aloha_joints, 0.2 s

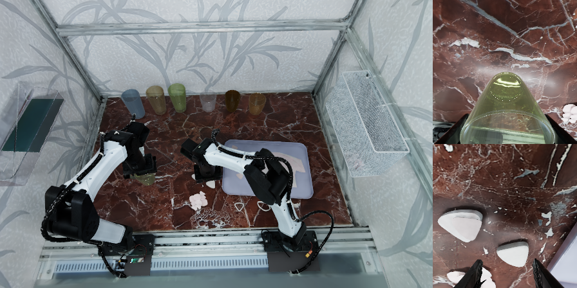R joints 51 120 90 -60 0 43, 246 -2 38, -1 -1 -100, 14 -99 1, 53. L joints -14 85 66 -71 0 -27, 240 243 122, -1 0 -100, 22 -98 0, 72. Camera -132 -36 963, 51 0 -86, -2 -100 -1
[-0.246, 1.480, 1.152, -1.232, -0.003, -0.466, 0.76, 0.894, 2.088, 1.564, -1.051, 0.000, 0.748, 0.56]

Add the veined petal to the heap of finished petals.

[-0.246, 1.480, 1.152, -1.232, -0.003, -0.466, 0.55, 0.900, 2.227, 1.843, -1.189, -0.003, 1.010, 0.57]
